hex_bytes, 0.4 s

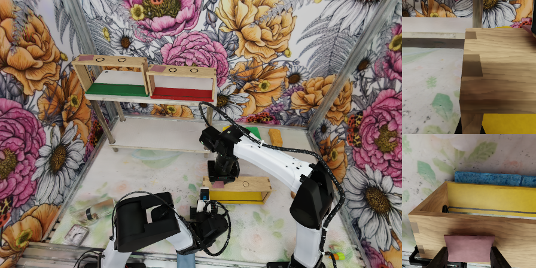R 89 648 381, -5 100 0, 100 5 4, 44. L 35 738 372, 0 19 98, 100 1 0, 7. Camera 790, 3 72 69, 100 -4 0

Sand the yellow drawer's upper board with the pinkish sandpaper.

7FD6B482574080E7F4A7D800800800805808801FFF
